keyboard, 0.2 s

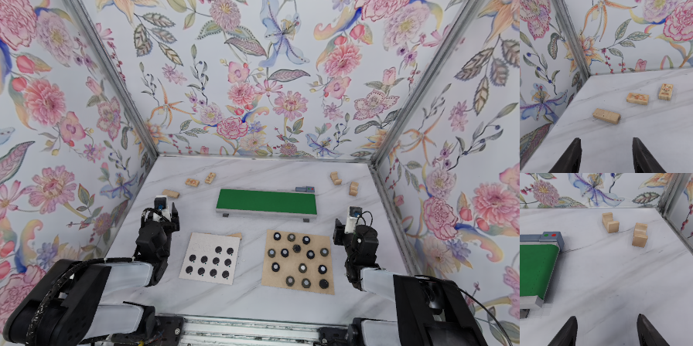R 308 726 382, 12 43 90, 99 -4 -11, 52. L -346 666 417, -23 14 96, 96 21 19, 46. Camera 809, -1 76 65, 100 1 0

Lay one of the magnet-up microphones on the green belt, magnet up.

R> a9 r5 s16 k7 q1 x4 L> d17 f2 s9 k7 l3 x10
